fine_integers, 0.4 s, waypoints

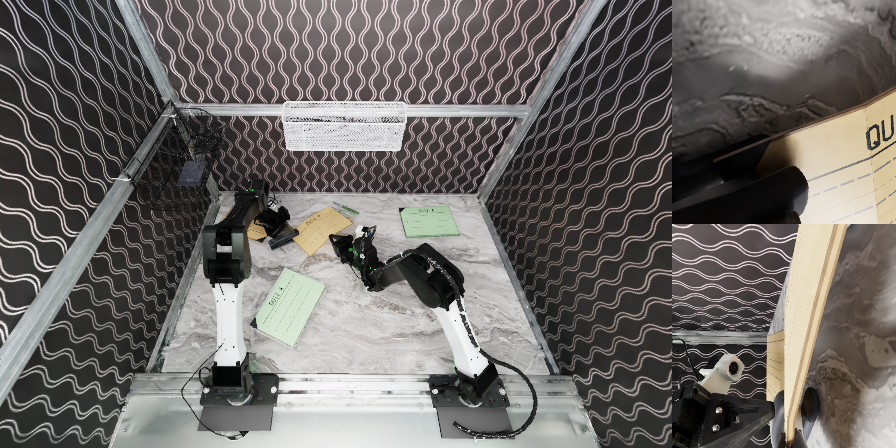R 472 66 66, 77 61 -18, -8 -19 -98, 3. L 509 217 59, 18 -53 -83, 40 -73 56, 0. Camera -118 53 879, 63 0 -78, 0 -100 0
47205,6567,6554,-16678,7049,-7171,262,50910,21738,5910,24781,5910,758,0

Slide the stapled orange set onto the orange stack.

48882,3591,6920,-16683,7473,-7439,20,54360,19758,15243,23187,5992,2838,1500
